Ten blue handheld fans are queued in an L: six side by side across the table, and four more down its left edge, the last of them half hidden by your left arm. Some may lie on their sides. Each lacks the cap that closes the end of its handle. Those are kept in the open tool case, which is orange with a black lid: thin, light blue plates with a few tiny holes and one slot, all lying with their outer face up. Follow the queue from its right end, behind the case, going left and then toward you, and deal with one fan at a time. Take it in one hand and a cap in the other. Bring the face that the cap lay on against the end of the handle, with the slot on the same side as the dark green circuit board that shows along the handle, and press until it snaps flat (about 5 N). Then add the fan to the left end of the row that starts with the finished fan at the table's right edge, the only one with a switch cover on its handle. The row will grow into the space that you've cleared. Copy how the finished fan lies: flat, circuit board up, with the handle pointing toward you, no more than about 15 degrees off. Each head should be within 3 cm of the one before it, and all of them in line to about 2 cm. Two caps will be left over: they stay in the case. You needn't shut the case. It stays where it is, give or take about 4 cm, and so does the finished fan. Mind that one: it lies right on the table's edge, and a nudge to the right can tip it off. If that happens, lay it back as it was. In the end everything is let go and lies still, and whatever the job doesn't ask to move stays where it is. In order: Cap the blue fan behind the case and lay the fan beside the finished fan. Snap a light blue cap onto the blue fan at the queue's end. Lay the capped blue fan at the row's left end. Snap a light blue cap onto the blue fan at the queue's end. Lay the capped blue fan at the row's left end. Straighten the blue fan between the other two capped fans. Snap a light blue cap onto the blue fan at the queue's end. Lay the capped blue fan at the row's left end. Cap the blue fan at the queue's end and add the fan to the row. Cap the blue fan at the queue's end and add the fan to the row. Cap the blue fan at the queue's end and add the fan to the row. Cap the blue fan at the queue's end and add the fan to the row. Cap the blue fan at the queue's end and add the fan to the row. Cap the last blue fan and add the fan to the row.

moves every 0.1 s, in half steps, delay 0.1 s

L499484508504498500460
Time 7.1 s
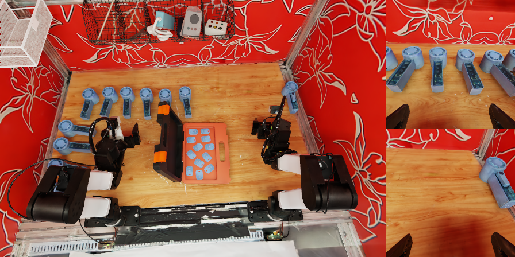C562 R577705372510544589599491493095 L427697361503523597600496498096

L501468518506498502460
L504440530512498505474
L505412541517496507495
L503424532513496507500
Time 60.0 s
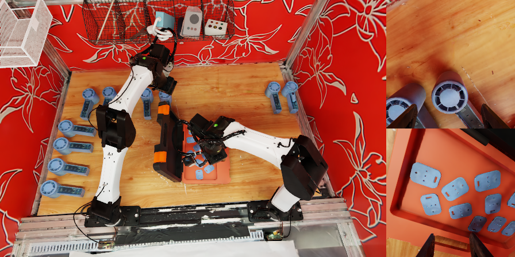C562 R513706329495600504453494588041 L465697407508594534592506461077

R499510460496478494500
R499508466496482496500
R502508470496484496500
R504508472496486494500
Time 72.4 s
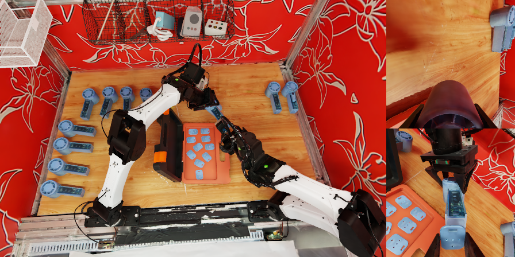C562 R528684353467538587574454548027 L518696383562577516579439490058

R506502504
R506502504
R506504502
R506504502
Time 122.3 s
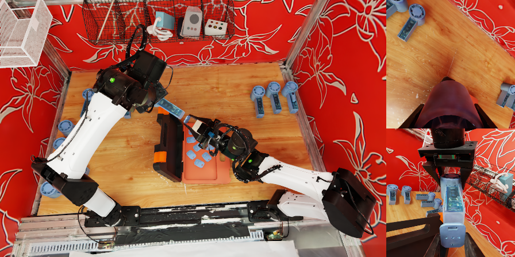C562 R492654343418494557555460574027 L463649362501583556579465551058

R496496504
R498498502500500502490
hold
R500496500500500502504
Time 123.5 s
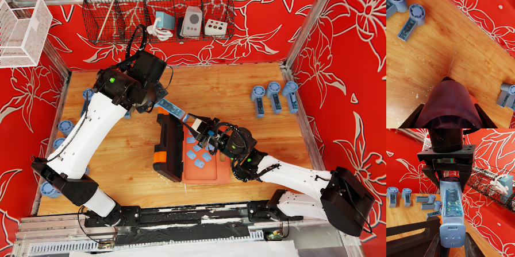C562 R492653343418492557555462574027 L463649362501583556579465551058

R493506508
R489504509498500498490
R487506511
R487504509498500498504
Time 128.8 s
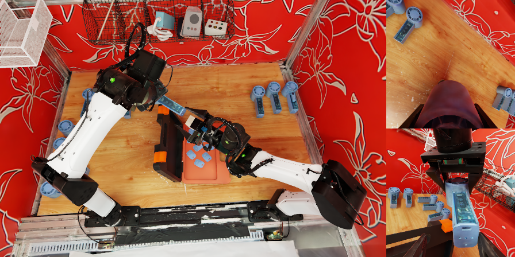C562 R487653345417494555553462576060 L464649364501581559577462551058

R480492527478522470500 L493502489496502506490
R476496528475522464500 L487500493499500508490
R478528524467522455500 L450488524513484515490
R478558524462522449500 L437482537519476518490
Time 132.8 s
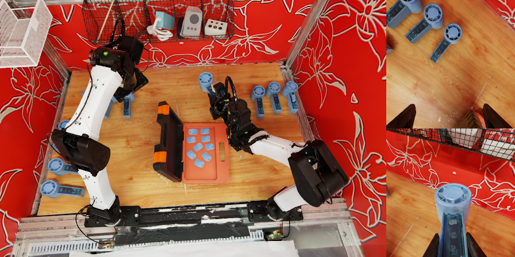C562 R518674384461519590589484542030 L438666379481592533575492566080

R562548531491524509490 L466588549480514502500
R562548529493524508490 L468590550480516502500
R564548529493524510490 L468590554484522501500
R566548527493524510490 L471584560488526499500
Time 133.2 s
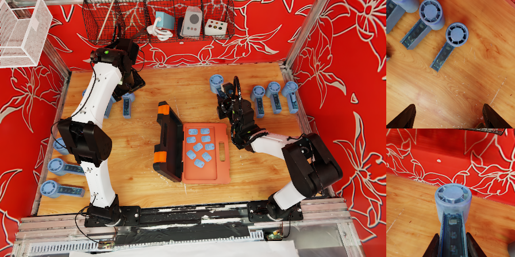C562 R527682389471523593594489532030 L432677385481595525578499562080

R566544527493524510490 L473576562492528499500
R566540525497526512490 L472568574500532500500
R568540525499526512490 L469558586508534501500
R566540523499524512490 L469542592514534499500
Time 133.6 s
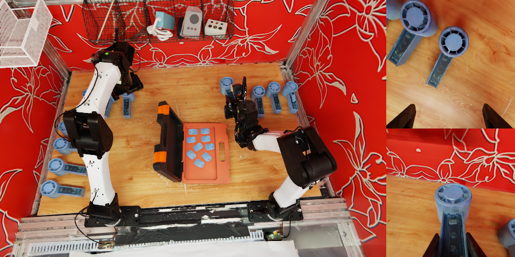C562 R538691393482527595598494520030 L428688393485596522586501551080

R561536521501522510490 L465530584518526499500
R547530518503516508490 L468524572518518501500
R535526515504512506490 L472522556516512501500
R527520512504510504490 L476526546512508503500
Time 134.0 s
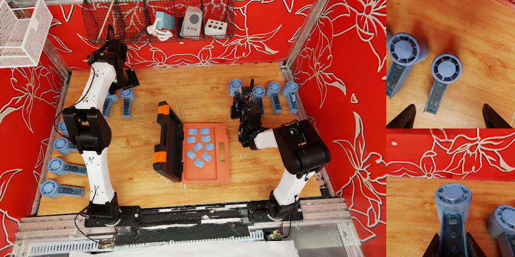C562 R547698396490528595599499510030 L423691403489594531591497541080

R523514510504508504490 L477534538506504502500
R517510507504508504490 L480534530504502502500
R514514503502506502490 L484538523
R508518501 L487536517
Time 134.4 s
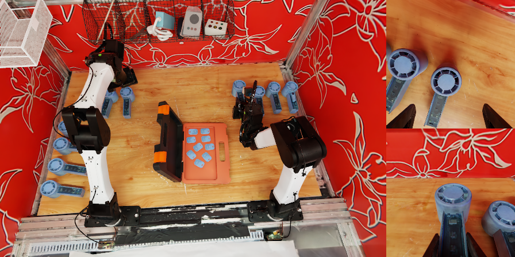C562 R550701397493527596600501507030 L421691407489593536592496538080

R506520498498504498490 L489538511496500500500
R506522498 L489538507
R506518498496504498490 L489536507
R506512498 L487534507
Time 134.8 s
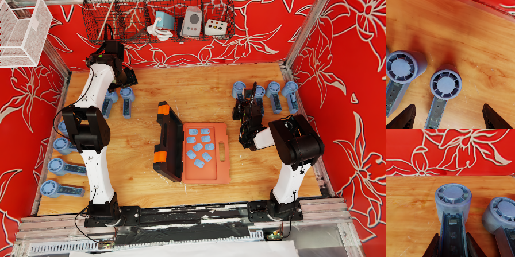C562 R550703397494528596600501507030 L421693407489593536593496537080

R506508498 L489532507
R506508500 L489528507
R506508500 L489528507
R506508498 L489528507
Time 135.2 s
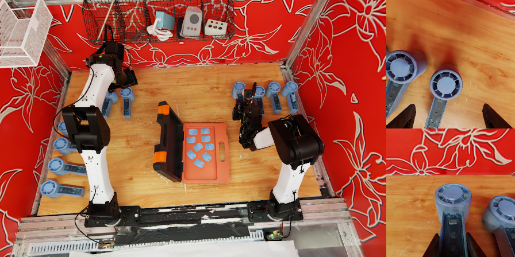C562 R550703397494528596600501506030 L421694407489593536593496537080

R504508498 L492526505
R504508500 L494520504
R502508500 L498510502
R500506500
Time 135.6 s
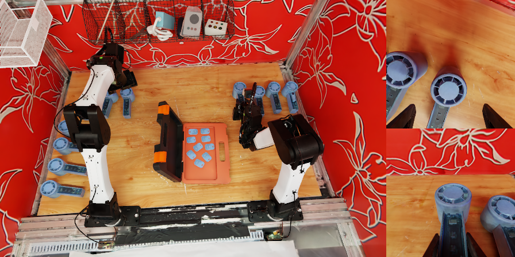C562 R551704397495528596600500505030 L420697408489593535592497538080

hold
hold
hold
hold
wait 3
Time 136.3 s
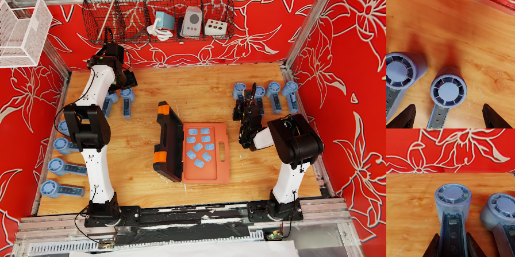C562 R551705397495529596600500505030 L420697408489593535593497538080

R505490514518496501490
R510480527536494501490
R508496527534494501490
R500496520530494500490
R491476515526492500490
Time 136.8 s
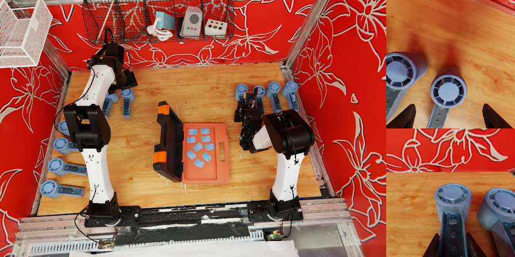C562 R554711399496525597600499504030 L420697408489593535593497538080

R489470513524492502490
R489476511518494501490
R491488509514494501490
R493496508510496499490
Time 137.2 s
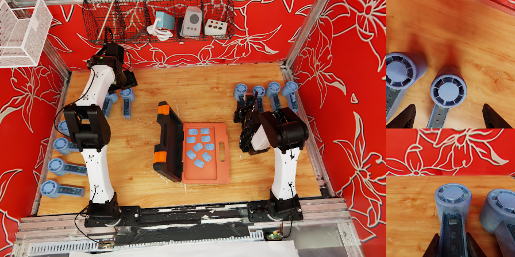C562 R554711400495519598600500505030 L420697408489593535593497538080

R493496508510496499490
R494496506510496499490
R494500506506496498490
R494502504504496498490
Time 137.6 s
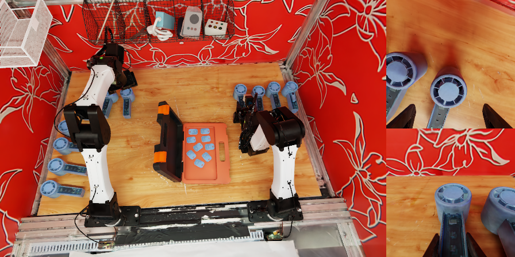C562 R554713400494517598600500506030 L420697408489593535593497538080

R494502502
R496502502
R496502502
R496502502
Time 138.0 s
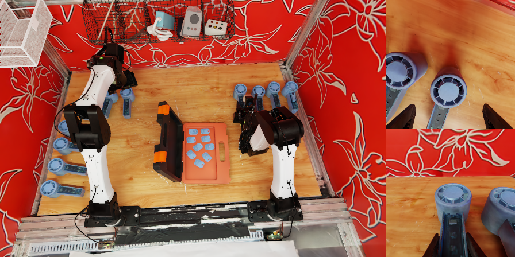C562 R553713400494515599600500506030 L420697408489593535593497538080

R494500502
R494502502
R496500502
R496502500
hold
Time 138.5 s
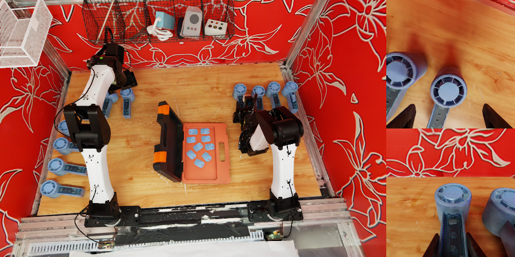C562 R553713401494515599600500506030 L420697408489593535593497538080

hold
hold
hold
hold
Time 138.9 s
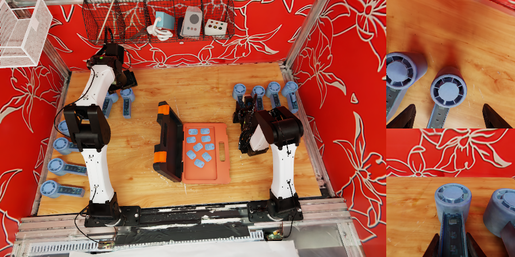C562 R553713401493515599600499507030 L420697408489593535593497538080

hold
R500500500500500500523
R500500500500500500523
R500500500500500500521
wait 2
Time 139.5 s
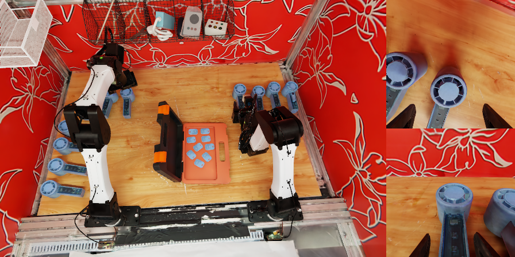C562 R553713401492515599600499508051 L420697408489593535593497538080

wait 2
R502482498498502500500
R502466498496502500500
R504450496492502497500
R506432494492502497500
R527450490478504494500
R548480482465508491500
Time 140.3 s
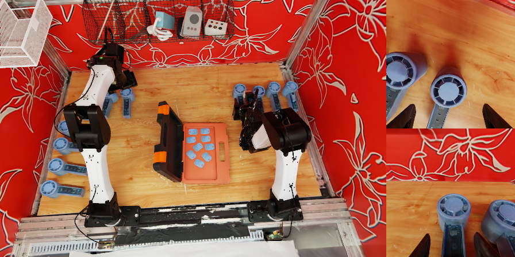C562 R553705401493517598600499507051 L420697408489593535593497538080

R570496479454508492500
R576500480452506496500
R568498483454502500500
R553496494468502503500
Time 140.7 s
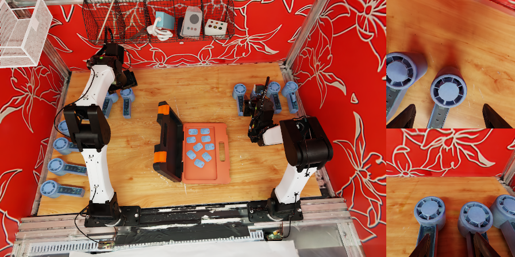C562 R565700400500532595600497501051 L420697408489593535593497538080

R538496499480500504500
R528502500488500505500
R518494501494500506500
R510492505
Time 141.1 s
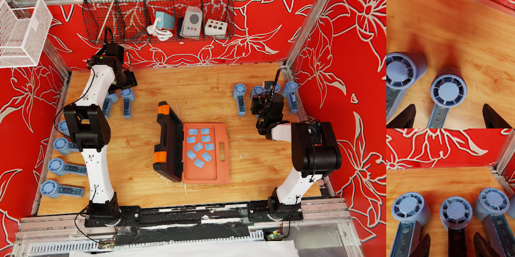C562 R573701400501543590600499499051 L420697408489593535593497538080

R502496504
R500502502500498502500
R502508502
R502510502500500502500
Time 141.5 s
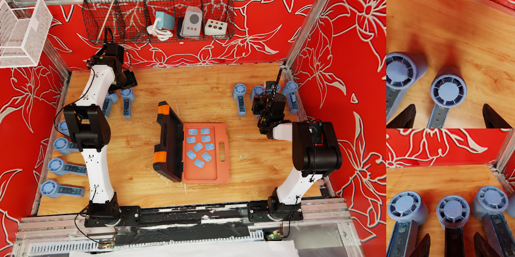C562 R573702400501544590600500499051 L420697408489593535593497538081

R504510500500500502500
R502506500
hold
hold
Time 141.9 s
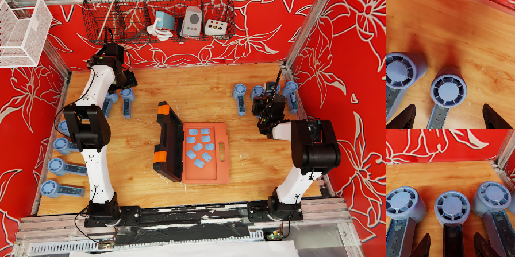C562 R574705400501545589600500499051 L420697408489593535593497538081

hold
hold
hold
hold
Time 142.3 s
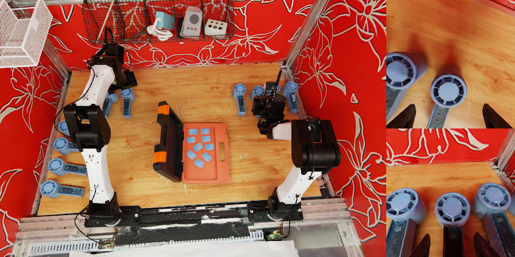C562 R574704400500544590600500499051 L420697408489593535593497538081

hold
hold
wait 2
R502512504502500500500
R501524508506498498500
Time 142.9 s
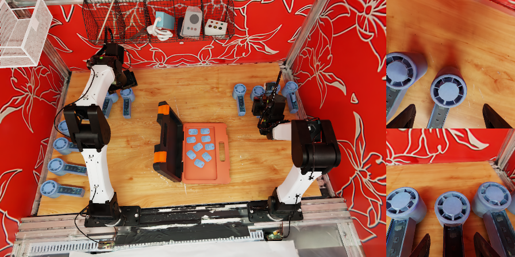C562 R574704400500544590600501500051 L420697408489593535593497538081

R502544506
R500554502500498498500
R500532502
R500518504
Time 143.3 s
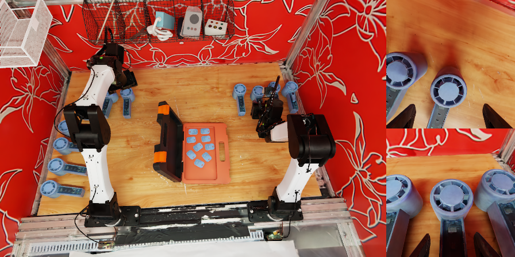C562 R574713400500545589600501500051 L420697408489593535593497538081

R500514504504498498500
R500516502
R498514500
R498504500500498498471
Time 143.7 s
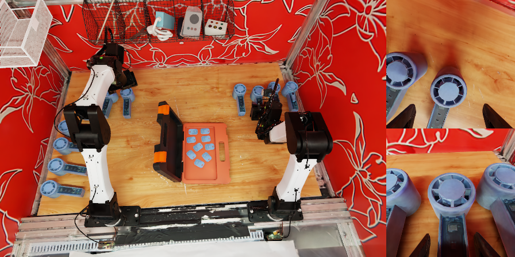C562 R574715400500544590600501500051 L420697408489593535593497538081

R500500502500498498471
R498502502500498498483
R500502500498500498494
R500502500498500498493
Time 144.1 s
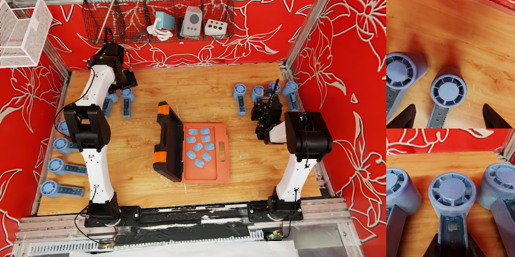C562 R574715400499544590600501500029 L420697408489593535593497538081

R500502500498500498493
R500498500
R502494500498502500490
R499494508498500500490
R499492514498498500504
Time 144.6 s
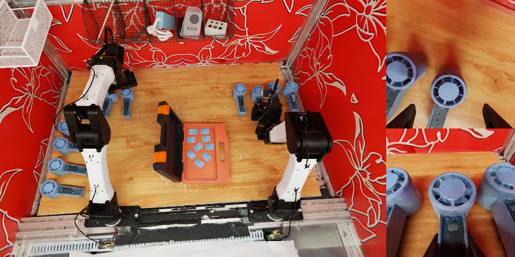C562 R574715400499544590600500501029 L420697408489593535593497538081

R497490518
R496494522498496500490
R496496522
R496498522500496502504
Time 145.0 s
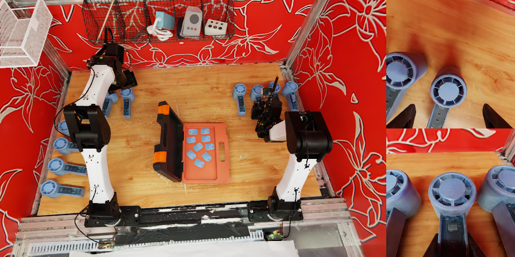C562 R574715402499545589600500501029 L420697408489593535593497538081

R499502516
R499506510500498502490
R500506506
R500504504500500500504
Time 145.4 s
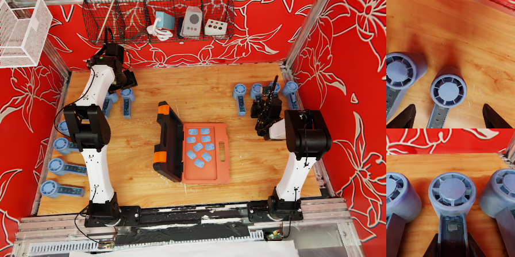C562 R574715403497544590600500503029 L420697408489593535593497538081

R500504504
R500504504
R500504504498500500490
R500504504
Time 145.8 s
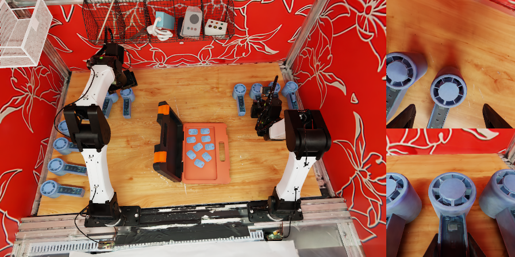C562 R574715404497544590600500503029 L420697408489593535593497538081

R500504502498500500504
R500504500
R500504500498500500490
R500504500
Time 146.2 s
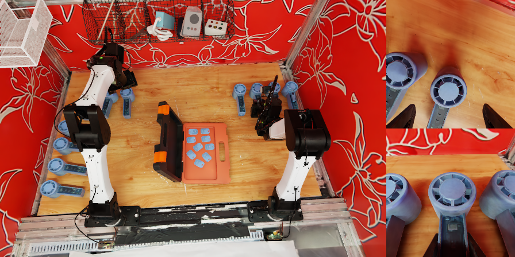C562 R574715404497544590600500503029 L420697408489593535593497538081

R500504500498500500504
R500504498
R500504498498500500490
R500504498498500500521
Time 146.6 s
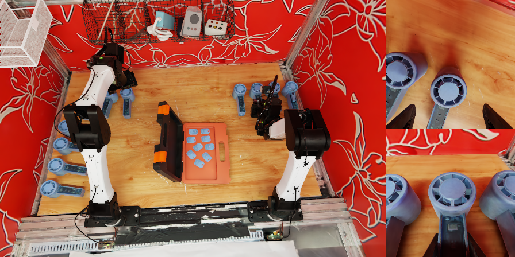C562 R574715404497544590600500503030 L420697408489593535593497538081

R500504498498500500521
R500502498500500500516
R500494502
R500490504
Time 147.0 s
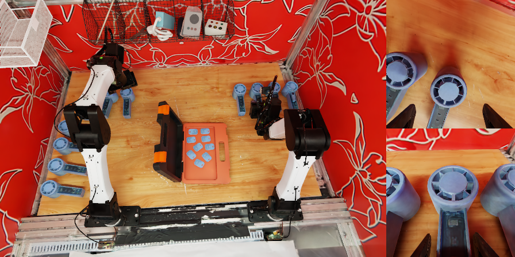C562 R574717403497546589600500503049 L420697408489593535593497538081

R500490502
R500472500502500502500
R500454496498500502500
R500436494496502504500
R500418496498502504500
R483422489491506515500
